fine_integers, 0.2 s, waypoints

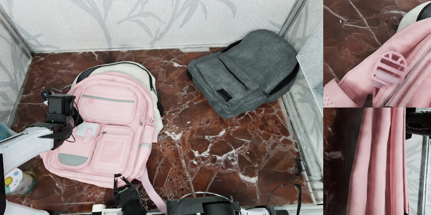R 142 114 65, 89 43 -12, 11 5 99, 42. L 375 324 61, 60 32 -73, 52 -86 4, 10. Camera -7 -26 789, 48 0 -87, -4 -100 -2
14202,11372,6517,10276,16423,14516,4225,37459,32418,6084,-26770,-7705,-10718,960

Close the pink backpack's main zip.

14213,11330,6476,10160,16508,14526,55,37570,32461,6337,-27139,-7778,-10049,420
